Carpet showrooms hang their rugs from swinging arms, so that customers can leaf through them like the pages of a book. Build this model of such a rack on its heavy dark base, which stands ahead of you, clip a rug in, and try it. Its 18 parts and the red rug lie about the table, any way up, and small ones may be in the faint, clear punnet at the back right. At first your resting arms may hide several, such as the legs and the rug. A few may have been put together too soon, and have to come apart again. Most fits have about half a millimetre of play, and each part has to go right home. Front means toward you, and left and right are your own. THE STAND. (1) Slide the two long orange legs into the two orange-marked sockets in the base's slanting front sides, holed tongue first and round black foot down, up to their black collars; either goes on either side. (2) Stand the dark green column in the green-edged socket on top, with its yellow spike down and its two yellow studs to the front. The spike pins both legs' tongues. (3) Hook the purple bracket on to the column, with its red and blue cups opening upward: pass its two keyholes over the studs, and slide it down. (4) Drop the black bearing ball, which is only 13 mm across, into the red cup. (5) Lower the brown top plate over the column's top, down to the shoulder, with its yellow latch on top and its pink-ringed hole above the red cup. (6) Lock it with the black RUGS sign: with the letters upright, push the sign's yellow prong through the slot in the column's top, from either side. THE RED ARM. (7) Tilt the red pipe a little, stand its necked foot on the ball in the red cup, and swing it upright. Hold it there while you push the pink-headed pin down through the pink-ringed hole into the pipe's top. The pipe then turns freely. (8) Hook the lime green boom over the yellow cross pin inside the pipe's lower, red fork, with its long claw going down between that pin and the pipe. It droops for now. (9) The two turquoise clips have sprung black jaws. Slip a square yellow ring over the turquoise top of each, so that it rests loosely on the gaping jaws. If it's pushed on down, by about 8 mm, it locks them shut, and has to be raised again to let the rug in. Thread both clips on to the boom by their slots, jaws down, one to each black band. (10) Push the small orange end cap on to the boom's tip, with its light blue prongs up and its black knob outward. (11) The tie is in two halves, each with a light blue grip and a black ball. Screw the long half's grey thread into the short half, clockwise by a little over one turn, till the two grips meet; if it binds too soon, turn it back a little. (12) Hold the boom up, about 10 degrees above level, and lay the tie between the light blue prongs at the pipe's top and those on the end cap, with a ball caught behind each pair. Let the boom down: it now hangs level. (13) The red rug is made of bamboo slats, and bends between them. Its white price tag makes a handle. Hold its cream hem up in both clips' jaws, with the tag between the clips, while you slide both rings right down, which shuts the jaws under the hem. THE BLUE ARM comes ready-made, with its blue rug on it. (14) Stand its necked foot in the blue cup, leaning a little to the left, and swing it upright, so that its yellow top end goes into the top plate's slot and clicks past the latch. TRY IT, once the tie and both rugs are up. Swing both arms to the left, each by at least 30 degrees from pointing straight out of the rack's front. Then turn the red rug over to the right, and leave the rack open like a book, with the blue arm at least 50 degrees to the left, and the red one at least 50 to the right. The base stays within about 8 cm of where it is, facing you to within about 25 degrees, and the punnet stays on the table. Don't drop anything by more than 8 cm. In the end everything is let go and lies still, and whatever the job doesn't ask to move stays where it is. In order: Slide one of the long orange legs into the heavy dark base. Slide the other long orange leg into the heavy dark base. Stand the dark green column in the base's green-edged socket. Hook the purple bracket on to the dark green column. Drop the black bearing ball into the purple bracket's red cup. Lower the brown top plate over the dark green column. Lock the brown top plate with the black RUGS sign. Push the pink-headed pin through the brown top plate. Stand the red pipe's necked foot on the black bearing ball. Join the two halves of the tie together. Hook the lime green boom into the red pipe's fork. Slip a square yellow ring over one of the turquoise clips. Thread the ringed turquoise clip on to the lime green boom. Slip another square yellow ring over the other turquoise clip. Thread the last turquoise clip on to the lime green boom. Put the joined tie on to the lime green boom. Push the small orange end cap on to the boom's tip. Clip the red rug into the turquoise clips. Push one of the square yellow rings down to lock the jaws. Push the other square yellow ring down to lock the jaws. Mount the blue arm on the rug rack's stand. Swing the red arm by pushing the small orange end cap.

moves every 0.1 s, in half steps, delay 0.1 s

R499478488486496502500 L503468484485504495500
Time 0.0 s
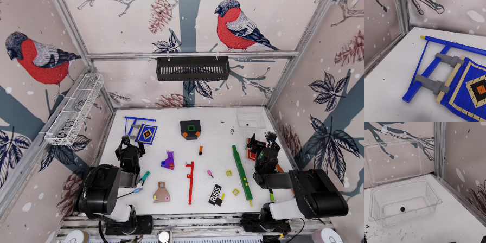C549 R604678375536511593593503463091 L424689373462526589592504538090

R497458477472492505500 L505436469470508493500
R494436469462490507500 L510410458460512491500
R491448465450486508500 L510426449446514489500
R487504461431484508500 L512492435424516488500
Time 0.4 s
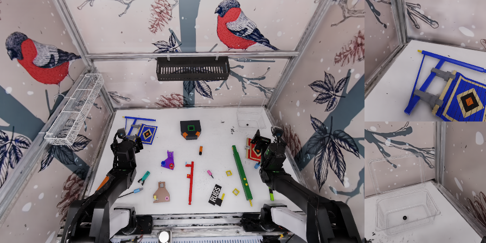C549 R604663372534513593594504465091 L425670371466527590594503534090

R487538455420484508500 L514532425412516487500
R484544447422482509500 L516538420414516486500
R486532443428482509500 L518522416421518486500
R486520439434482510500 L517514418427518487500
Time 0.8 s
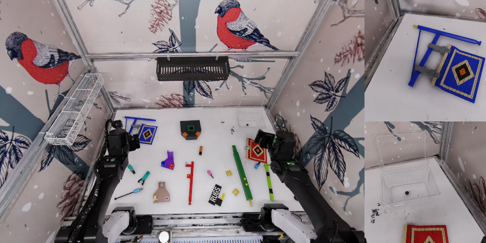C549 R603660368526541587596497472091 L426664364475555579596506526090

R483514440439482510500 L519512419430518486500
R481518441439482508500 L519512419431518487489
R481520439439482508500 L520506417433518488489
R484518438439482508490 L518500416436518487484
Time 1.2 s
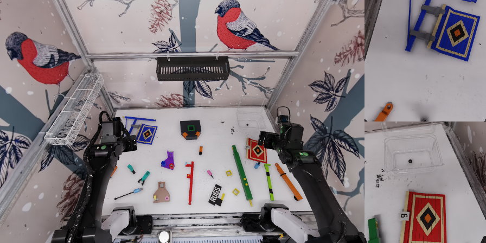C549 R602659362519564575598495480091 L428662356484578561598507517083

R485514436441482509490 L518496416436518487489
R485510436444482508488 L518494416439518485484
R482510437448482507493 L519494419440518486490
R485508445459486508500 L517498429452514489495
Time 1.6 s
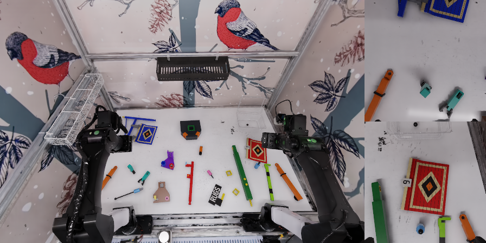C549 R600659357511582556599494488077 L430659348492592539600505508063

R486506448462486507492 L511502446467510492500
R489502451462488507492 L507504459478506495500
R489496456464488506495 L503502473486504496500
R490498463473490506500 L503498484490502498500
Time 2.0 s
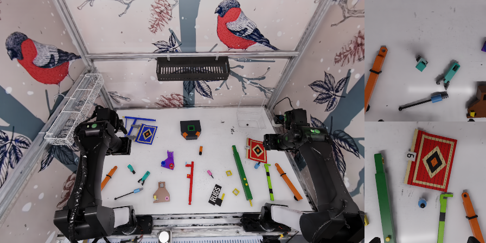C549 R599660352506591541600495495068 L431659342497597526600502503060

R491498461476492505492 L502498490495502498500
R490498463478492505493 L501498492
R491494465475492506500 L501498494
R491494465473492506500 L500498496
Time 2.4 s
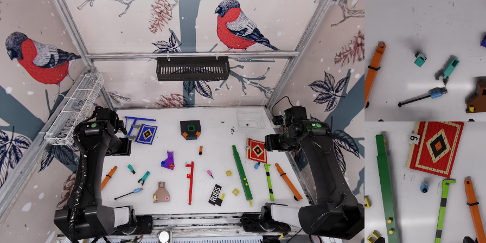C549 R598660348504595531600497498061 L431659341498597523600502502060

R492494468478492505500
R493496473485494504500
R495496476489496504500
R495496482494498504500
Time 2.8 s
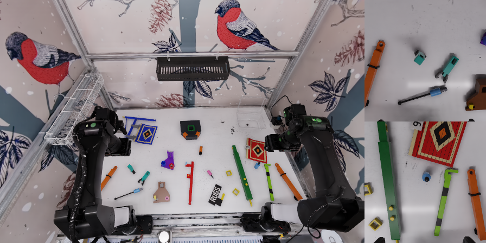C549 R598660346502597523600498501061 L431659340498597523600501502060

R497494488
R496494489
R498494490
R498498495
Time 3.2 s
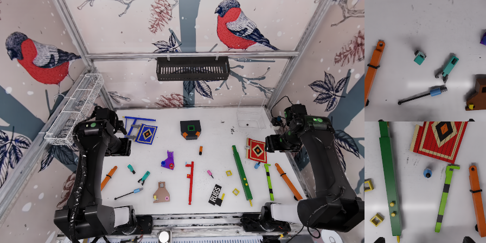C549 R598659345501598521600499501061 L431659340498597523600501502060

R497500497
R498500499
hold
hold
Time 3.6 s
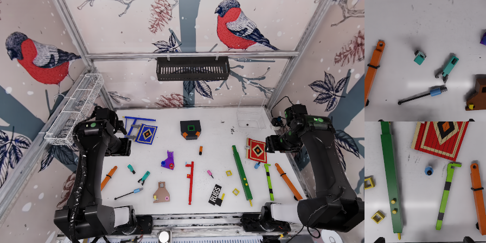C549 R597659344500598520600500502061 L431659340498597523600501502060

hold
L495488482514502504500
L490478465527506508500
L487470446541510512500
L485464441546514514500
L487478446545516518494
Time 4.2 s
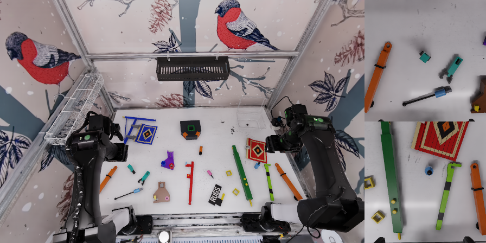C549 R597659344500598520600500502061 L429655334495593536600505502060

L486494454541520521494
L483532468530522522493
L480554480521524522500
L484562493513526519500
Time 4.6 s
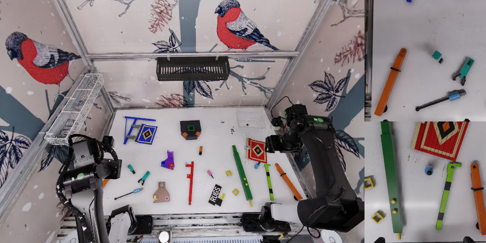C549 R597659344500598520600500502061 L426656323488584553599514499053

L482566505505526513500
L482566511502526510500
L480570515499524508500
L478574514495524502500
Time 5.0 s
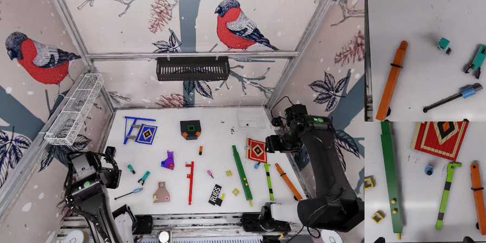C549 R597659344500598520600500502061 L423669321488585552598518492052

L476576515492522499500
L474578514491522496500
L469578515491522491493
L463574514493522490493
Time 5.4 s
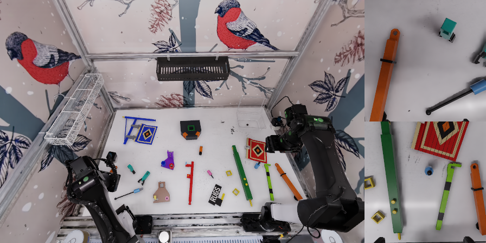C549 R597659344500598520600500502061 L418682321495589545598514484050

L460570517494522489500
L449562521500522491500
L441550524505522494500
L437540524511520496500
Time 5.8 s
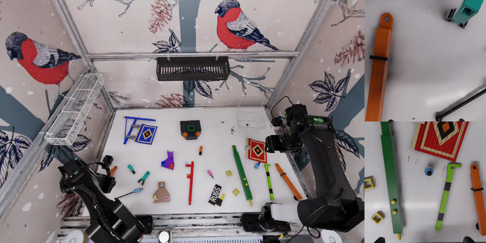C549 R597659344500598521600500502061 L411694321506593536597502478045

L453520523513518501500
L456506524515516505494
L461500524515514505494
L463502519513510501500
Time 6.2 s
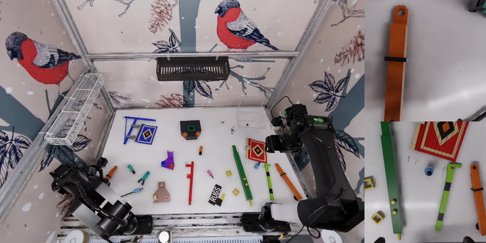C549 R597659344500598521600500502061 L402700323510592537596500472042

L470504517511510500500
L477500516511508500500
L483500514509508500500
L486500511507506499500
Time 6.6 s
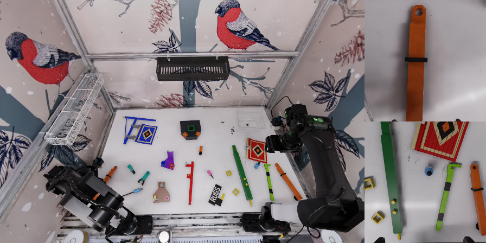C549 R597659344500598521600500502061 L397702324511591540595502470040

L486500511508504497500
L489500510508504497500
L489500510508504497500
L495498511507504499500
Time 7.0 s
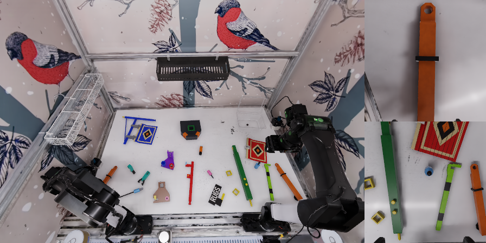C549 R597659344500598521600500502061 L394703325511591541595502468040

L500496509505504498500
L505494509505502498500
L505494509505502498500
L506494507504502495500
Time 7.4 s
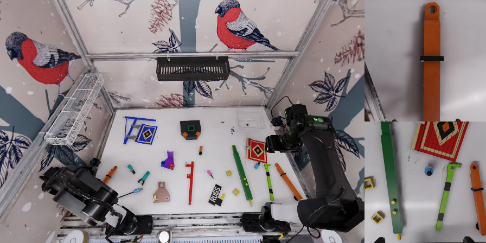C549 R597659344500598521600500502061 L393703325511590541595503468040

L506494507504502495500
L506496505
L508498501
L509500500
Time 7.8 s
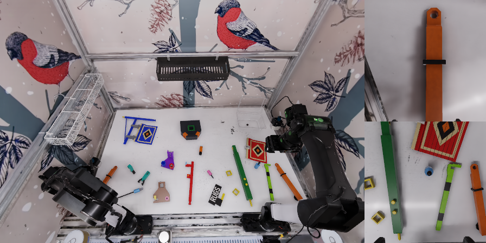C549 R597659344500598521600500502061 L392702326512590543594503467040

L505502498
L503502499
hold
hold
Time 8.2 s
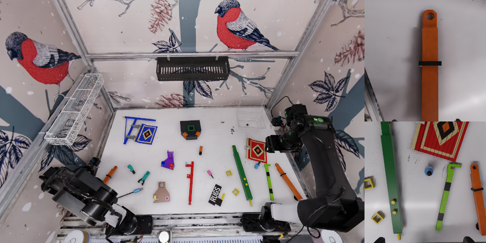C549 R597659344500598521600500502061 L393702326513589543594502467040

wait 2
L506522511
L510540522
L513550524
L514552522
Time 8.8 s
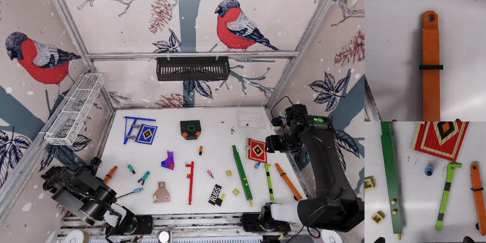C549 R597659344500598521600500502061 L394705328514589543594502466040

L504544520
L500538520
L500534515
L500526511
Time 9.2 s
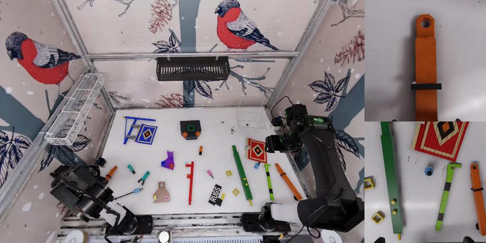C549 R597659344500598521600500502061 L396711330515589543594501465040

L501524507
L503524508
L506526507
L505524504
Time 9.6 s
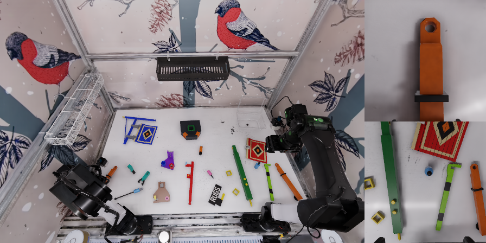C549 R597659344500598521600500502061 L396713332514589544594502466040

L503518499
L502512496
L502510495497496501460
L503508493497496501460
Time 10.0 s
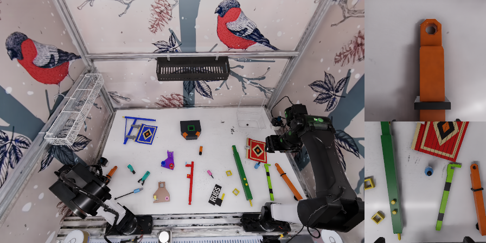C549 R597659344500598521600500502061 L396714333514589544594502466029

L503508493497496501483
L503508493497498501483
L505508494497498501483
L505508494
L505508494
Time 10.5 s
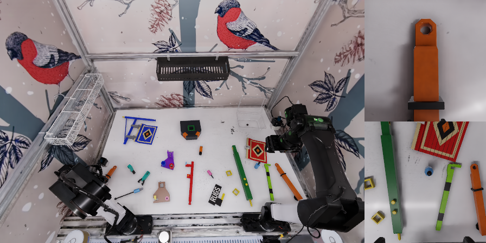C549 R597659344500598521600500502061 L396714333514589544594502466018

L503508493
L503508493
L503508493
L503508493
R470498493497498512500 L502484486
R440498488495496526500 L501458478
R435498488493496530500 L500452480
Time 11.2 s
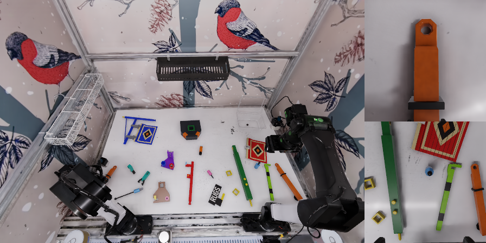C549 R596659344498598521600501502061 L396714332514589544594502467018

R420496482490496537500 L513450491506488496490
R411496479487498543500 L530456502514480493490
R423498481488498536500 L533468504515480491490
R418498478486498540494 L543468511519476482490
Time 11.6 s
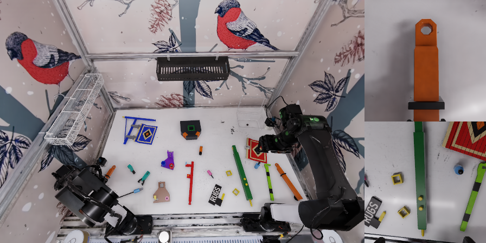C549 R586658343483597519599516505061 L399708330512588546596502472018

R410498475484498545494 L546464519524472476490
R422500478485498539500 L539466520522476479490
R419502475482498540500 L544448524524478476490
R414502472481500542500 L549432528526480472490
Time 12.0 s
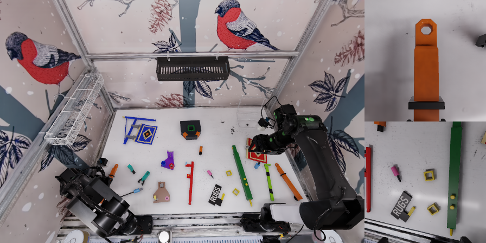C549 R575657342467593515594533506056 L405705330513583554599495485018

R421504475483498538500 L547438523523482473490
R424500479485500539493 L553432519520486470490
R427494482489500539493 L554428516516488465490
R421492480490498542500 L558414517516488464490
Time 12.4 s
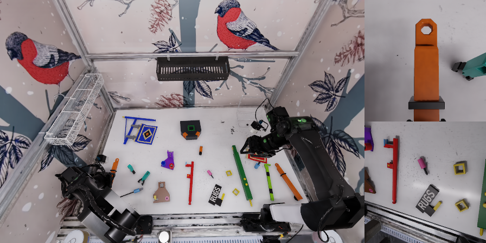C549 R565658339452587508588548504051 L411697332516576563599486493018

R441492484492498532500 L540426518514492473490
R442492487492500532500 L537418519516492474490
R438492487492500533500 L540416518515494472490
R427494482490498537500 L546402519516494470490
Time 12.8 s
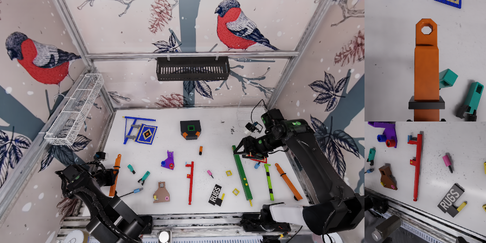C549 R557658338441580506580559502050 L417688334522571567596473497018

R440490486492498532500 L536414516514496478490
R441488489492498532500 L540414514513498475490
R437488489492498533500 L544414513510498472490
R429490483490496537500 L550400516511498470490
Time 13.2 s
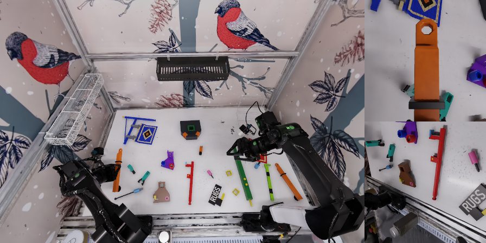C549 R548657336431572503572569501050 L423678335528565571593462498018

R442490487492498532500 L540414514511500476490
R443484490493498534493 L542414510509500475490
R439482490493498536493 L544414509509500471490
R430484486492496538500 L552402512509500469490
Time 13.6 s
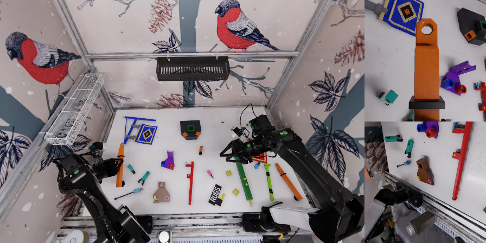C549 R540657334422562500562578499045 L428668337534560572588452498018

R443484490494496532500 L542416510509500475490
R443482494494498532500 L546416510508502473490
R439478494495498535500 L549414509507502470490
R431480487494496539500 L557404510508504467490
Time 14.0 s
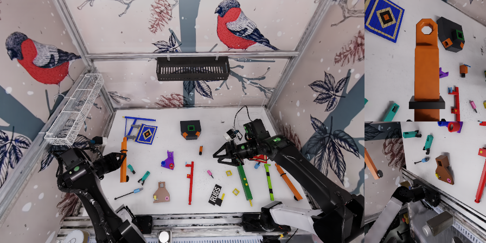C549 R532657332414552497552585496043 L434658338542555573581441498018

R447480491496496533500 L544418509509502475490
R443474494497496536500 L550420507507502470490
R434470495497496540500 L555418509504504467490
R431474487497494540500 L559414511506506468490
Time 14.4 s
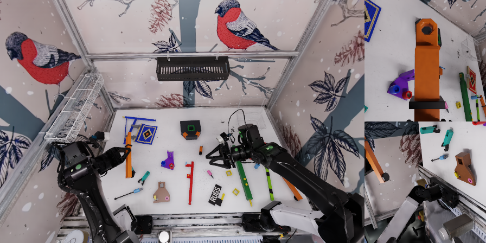C549 R523658331408540495540591492043 L442649339550549572571430498018

R422468487497494547493 L566412514507508464490
R415460490497496551493 L572416515505508460490
R430464495498496543500 L556428512506506468490
R427462496499500546500 L557442515503508464490
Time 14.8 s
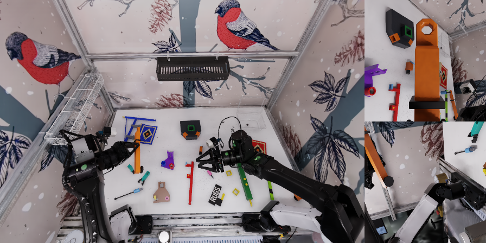C549 R511659327403523490524596487037 L453641340562541567557418497018

R424454499501502551500 L563456515500510461490
R437462494502502545500 L555466514501510470490
R467464500503504532500 L560472514501510468490
R493454506508506526500 L562474517500510465490
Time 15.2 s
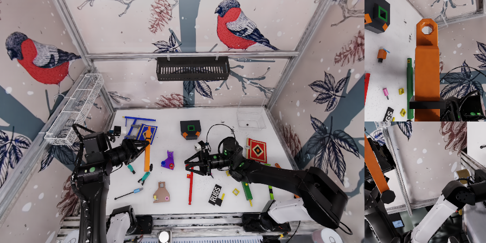C549 R500659326401507487509598482037 L463640341572533561542409500018

R500462504510504518500 L551480514503508473490
R502478501506502511500 L549484518503508473490
R502488501504502506500 L552486521504508471490
R502492501504502506500 L550490516504508476490
